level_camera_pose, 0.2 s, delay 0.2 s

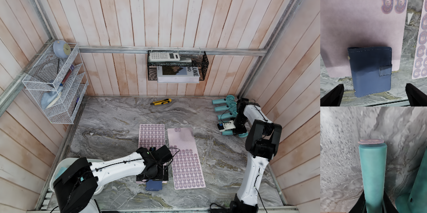R 477 874 538, 9 100 -1, -2 1 100, 22. L -8 835 262, 12 99 7, 99 -12 -2, 94. Camera 896, 2 76 64, 100 -3 0
R619719385509600499498501600022 L498709316512599507599488498094

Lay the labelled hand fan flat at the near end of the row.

R619717385510600501498499600047 L498718315503600501600497502094
